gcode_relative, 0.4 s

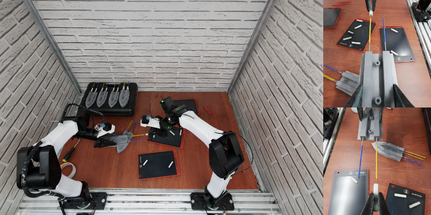R 285 -5 178, -6 69 -72, 100 7 -1, 5. L 256 183 155, 5 -81 -58, -100 -7 1, 42. Camera -134 -58 910, 63 0 -78, 0 -100 1

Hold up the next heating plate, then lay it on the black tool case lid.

T1 G91 G1 X0.3 Y7.3 Z-0.9 A0.0 B0.0 C0.0 S0.0
T2 G91 G1 X0.0 Y0.0 Z0.0 A0.0 B0.0 C0.0 S0.0
